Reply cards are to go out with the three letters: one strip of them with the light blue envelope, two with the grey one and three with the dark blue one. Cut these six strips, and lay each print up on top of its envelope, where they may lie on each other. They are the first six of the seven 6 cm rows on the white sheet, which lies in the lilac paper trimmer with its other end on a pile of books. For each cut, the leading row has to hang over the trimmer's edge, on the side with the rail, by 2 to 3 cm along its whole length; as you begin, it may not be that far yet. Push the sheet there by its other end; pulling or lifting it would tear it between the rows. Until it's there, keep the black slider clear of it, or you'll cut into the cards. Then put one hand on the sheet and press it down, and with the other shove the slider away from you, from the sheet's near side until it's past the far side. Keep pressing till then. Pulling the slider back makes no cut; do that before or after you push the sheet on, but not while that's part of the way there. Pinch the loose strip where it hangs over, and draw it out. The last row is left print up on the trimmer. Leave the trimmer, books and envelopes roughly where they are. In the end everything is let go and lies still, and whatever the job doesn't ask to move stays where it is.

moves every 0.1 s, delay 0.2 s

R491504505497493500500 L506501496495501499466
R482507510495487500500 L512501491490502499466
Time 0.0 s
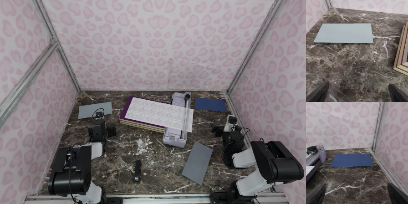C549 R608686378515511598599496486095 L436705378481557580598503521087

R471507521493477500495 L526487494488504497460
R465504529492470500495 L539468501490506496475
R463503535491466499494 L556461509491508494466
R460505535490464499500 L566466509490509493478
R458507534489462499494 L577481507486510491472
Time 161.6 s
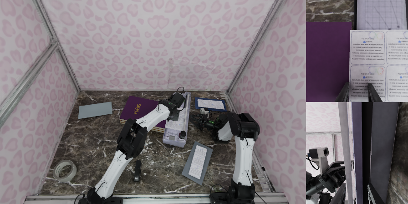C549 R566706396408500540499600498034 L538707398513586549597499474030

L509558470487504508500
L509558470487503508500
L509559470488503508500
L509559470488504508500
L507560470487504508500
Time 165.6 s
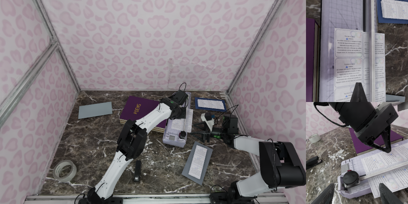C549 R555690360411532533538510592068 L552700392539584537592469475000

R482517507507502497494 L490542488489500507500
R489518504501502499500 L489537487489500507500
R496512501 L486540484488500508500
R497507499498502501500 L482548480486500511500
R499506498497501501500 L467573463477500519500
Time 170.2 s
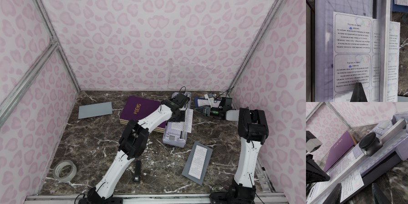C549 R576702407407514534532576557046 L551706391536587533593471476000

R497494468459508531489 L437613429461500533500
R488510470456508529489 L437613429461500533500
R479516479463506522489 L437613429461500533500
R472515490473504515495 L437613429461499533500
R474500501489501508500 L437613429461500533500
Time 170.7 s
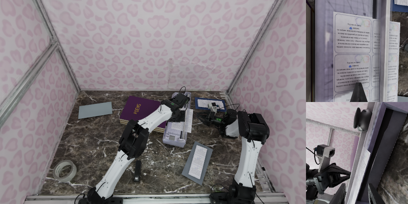C549 R575706395408502540506599508033 L551706391536587533593471476000

R482494505498501504500 L437613429461500533500
R494496506 L437613429461500533500
R501498506502503501500 L437613429461500533500
R503499506503503500500 L437613429461500533500
R504499506503502500500 L437613429461499533500
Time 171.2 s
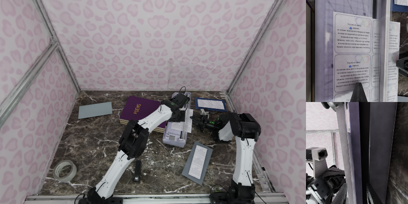C549 R566706394408501538499600496031 L551706391536587533593471476000

R504500505503502500500 L437613429461499533500
R503500505503502499500 L437613429461500533500
R502499504503502499500 L437613429461500533500
R502498504 L437613429461500533500
R501498503 L437613429461500533500
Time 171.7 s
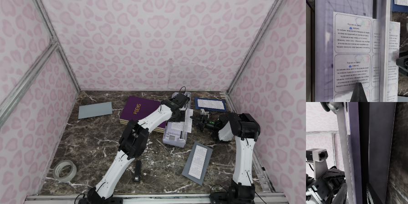C549 R566706394408501539499600496031 L551706391536587533593471476000

R501499502 L437613429461500533500
L437613429461500533500
L437612429461500533500
L437613429461500533500
R501500500500500500470 L437613429461500533500
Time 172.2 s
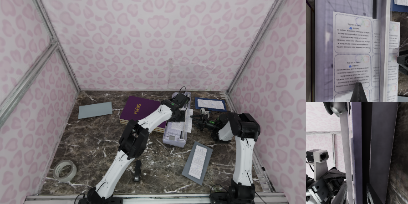C549 R566706395408500540500600499031 L551706391536587533593471476000

R501500499500500500470 L437613429461500533500
R503500499500500500488 L437613429461500533500
R505504498497500501500 L437613429461500533500
R515504497497500501500 L437613429461500533500
R525504495497500500500 L437613429461500533500
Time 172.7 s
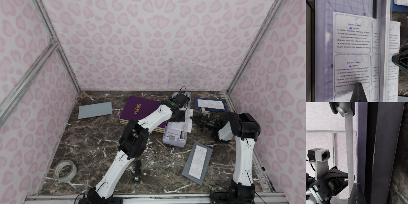C549 R566705395408499540500600501001 L551706391536587533593471476000

R537501492497501500500 L453589447470500525500
R543499489496501499500 L470566465479500517500
R538489484496503499500 L479548476485500513500
R532478480496504498500 L487533485490500508500
R515462475 L491517490494500505500
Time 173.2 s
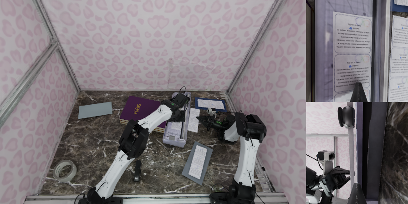C549 R581706395411501546500600498001 L551706391536587533593471476000

R502451473 L496500495498500502500
R491451471502496500500 L496481496501500499500
R486456470500495501500 L498461498504500497500
R479463473499494502500 L501444499504499483500
R471465476499493503500 L505431500503498470500
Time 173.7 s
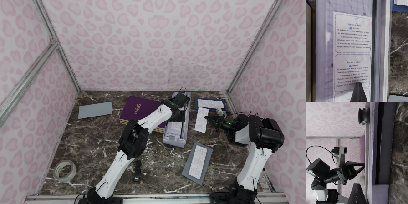C549 R584690386413502548503600501001 L550705390536587533593471476000

R465471480498493504500 L500426497499498454540
R462476484498493504500 L497422499497498442540
R464480490498496503500 L495434494493503436540
R466482494499498502500 L498441490492509433533
R466485497 L505458482491518437525
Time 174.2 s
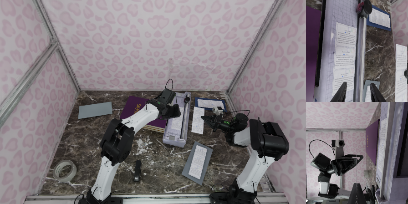C549 R571681379408500540500600500001 L543683387573559534566426488054

R467489500 L508470475491525443510
R469492502 L512476474492528454500
R472493503 L512488475493529464500
R476493504 L509497479493525476500
R478492505 L505500482494520485500
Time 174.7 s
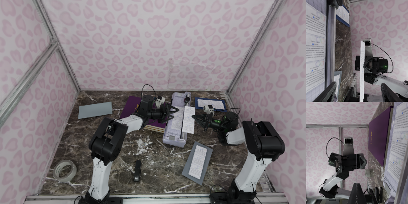C549 R559680379408500539500600500001 L544678382598513514514401496071

R482491506 L502498488496514491500
R485491506 L501497494499509494500
R489493504 L500498499500505497500
R492494503 L500501501501504498500
R494495501 L500503502501503499500
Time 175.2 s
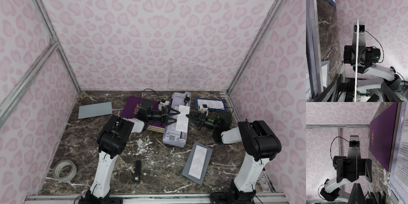C549 R552679381408500540500600500001 L546678377600501499501400503071

R496495501 L500503503
R496495500 L500504503
R496495500 L499505503
R496495499 L499504501
R497496499
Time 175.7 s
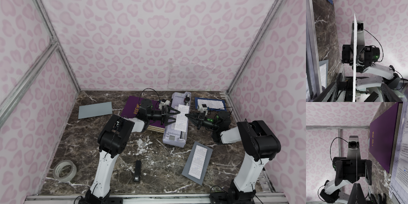C549 R552679381409500541500600500001 L546678378600500497500400502071

R498496499
R499496500
R500496500
R500497500
R500497499
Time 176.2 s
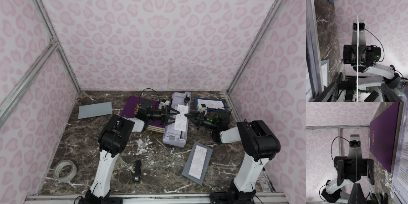C549 R551679381409500540499600498001 L545678378600500496500400502071

R500497499
R500497499
R500498499
hold
hold
hold
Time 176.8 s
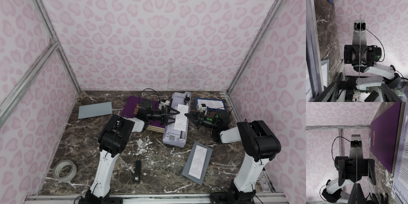C549 R551678381409500540499600499001 L545678378600500496500400502071

L500500500500500500460
L500501500500500500460
L500501500500500500460
L500500500500500500467
L500501500500500500477
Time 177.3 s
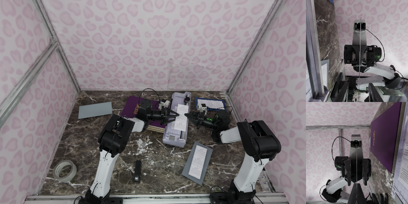C549 R551678381409500540499600499001 L545678378600500496500400502013

hold
hold
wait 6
R500501500500500500540
R500501500500500500540
R503500499500500500540 L494500501
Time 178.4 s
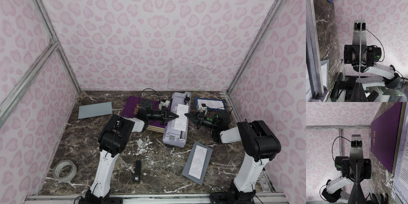C549 R551678381409500540499600499014 L545678378600500496500400501001

R506500498500500500540 L489498502
R517500496500499500540 L473497506499497500500
R527499494500500500529 L459497509497494501500
R536499493501500500513 L440497513494484503500
R537498492501499500505 L428490516493476503500
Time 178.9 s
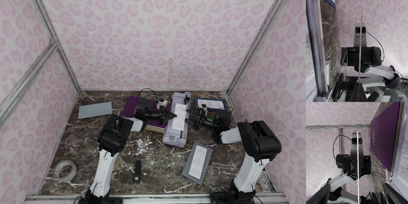C549 R556678380409500541499600498092 L537683382600502502502400505001

R527497492 L420481520493467505500
R517498492501497500500 L416479525493461506500
R508498493501497500500 L414486527490457508500
R505499495 L413495528488456509500
R505499498 L412503528485455510500
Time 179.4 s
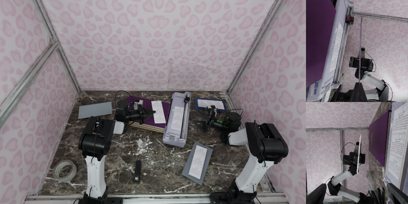C549 R564678379409500541499600498094 L506680391591510539504401515001

R505499499 L410507527484455510500
R505499499 L408511525483455511500
R504499500 L407513523482455512500
R504499500 L406515522482455513500
R504499500 L406511523483455514500
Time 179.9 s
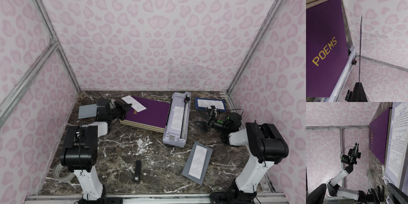C549 R564678378408500540499600499094 L470683404554530578503406534001

R502499500 L406509522485456515500
L407513520484457515500
L409524517482459514500
L411533513480459513500
L424536507483464511500
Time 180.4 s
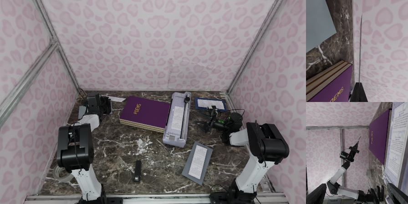C549 R565678378408500540499600499094 L434686416503549587498413549001

L436535504487469509500
L458536498492479506500
L474536497496486503500
L486530495498491501500
L492525496500494501500
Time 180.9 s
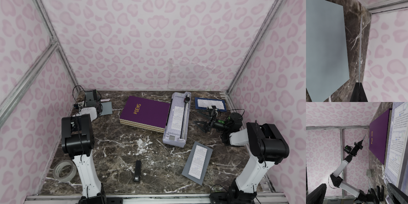C549 R565678378408500540499600499094 L413702420471561574491421561001

L495518494500495500500
L496514493500495500500
L497507494500496499500
L497504494500496499500
L498503495500496499500
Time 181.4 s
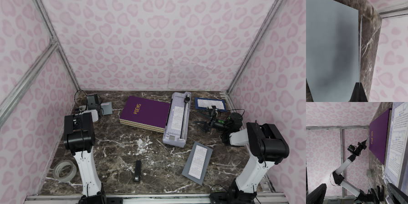C549 R565678378408500540499600499094 L411709420469561573491422562001

L498503494500496499500
L498504494500496499500
L498503494500497499500
L498503495
L499500497
L499498499
